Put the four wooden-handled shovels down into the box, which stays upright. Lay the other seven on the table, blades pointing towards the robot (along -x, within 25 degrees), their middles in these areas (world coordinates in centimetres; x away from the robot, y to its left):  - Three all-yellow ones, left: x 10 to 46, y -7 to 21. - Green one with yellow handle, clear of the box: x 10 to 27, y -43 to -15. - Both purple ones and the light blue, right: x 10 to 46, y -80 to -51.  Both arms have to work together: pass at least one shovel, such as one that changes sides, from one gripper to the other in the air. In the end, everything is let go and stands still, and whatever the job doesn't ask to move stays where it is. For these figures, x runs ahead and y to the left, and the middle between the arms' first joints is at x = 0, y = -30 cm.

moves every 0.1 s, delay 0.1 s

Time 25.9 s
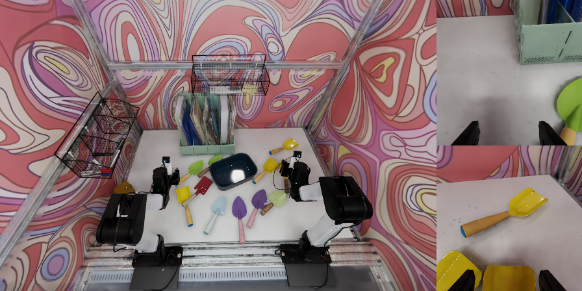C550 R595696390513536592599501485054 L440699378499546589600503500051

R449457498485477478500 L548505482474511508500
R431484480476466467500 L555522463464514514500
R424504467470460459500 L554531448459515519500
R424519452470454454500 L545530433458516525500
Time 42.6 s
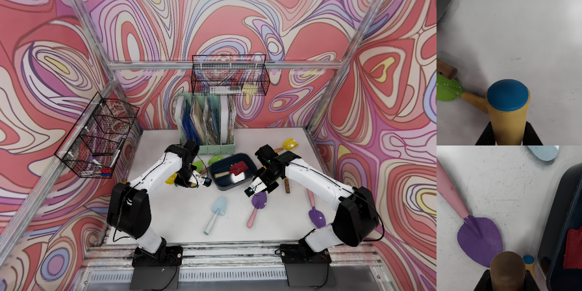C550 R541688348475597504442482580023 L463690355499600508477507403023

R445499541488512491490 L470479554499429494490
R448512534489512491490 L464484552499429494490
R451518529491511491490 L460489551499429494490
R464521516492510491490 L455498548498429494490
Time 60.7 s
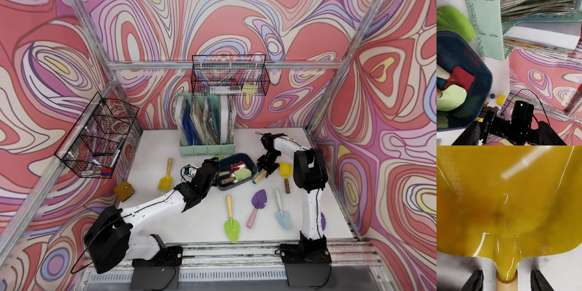C550 R562717380487598486570499428040 L499668366530540587501409541052

R497502494
R497502493
R497502493
R498501494
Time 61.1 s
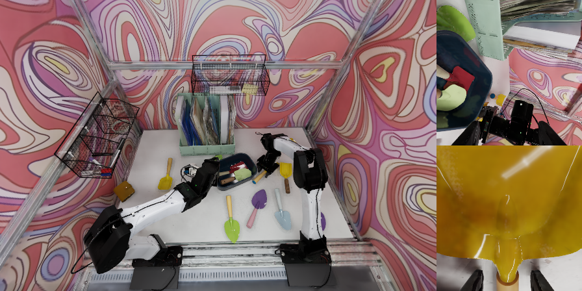C550 R562718380487598486570499428040 L499668366530540587501409541052

R498500496
R498500496
R499500496
R499500496
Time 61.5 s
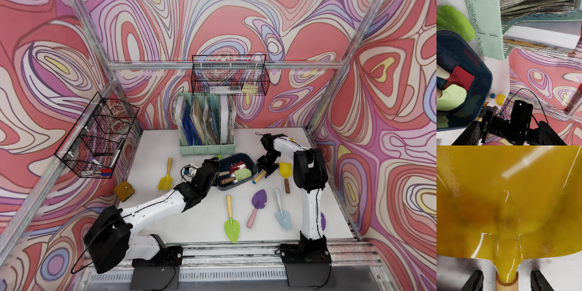C550 R562718379486598485570499428040 L499668366530540587501409541052

R500500496
R500500497
R500500497
R501500498
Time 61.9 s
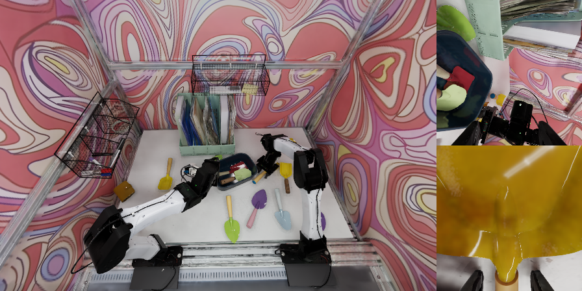C550 R562718379485598485570500428040 L499668366530540587501409541052

R501500498
R501500498
R501500498
R501500498
R501500498
R500500498
R500500498
hold
R500500498499500500460
R500500498499500500460
R501499500500500499481
R501499500500500500482
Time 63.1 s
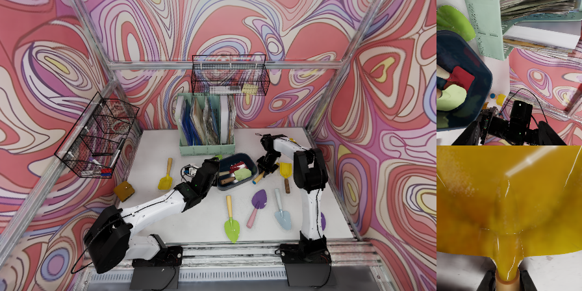C550 R561718378485598484570500428019 L499668366530540587501409541052

R501499500500500500482
hold
R505493498
R508487496
R511468495
R514451498
R508427507509501500490
R504409517515502499490
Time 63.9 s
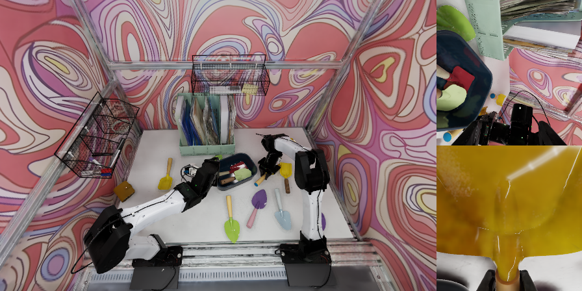C550 R563713373486597478571495429019 L499668366530540587501409541052

R483420529531506495490
R466439536542511491490
R450463535548516493490
R444475545552521499490
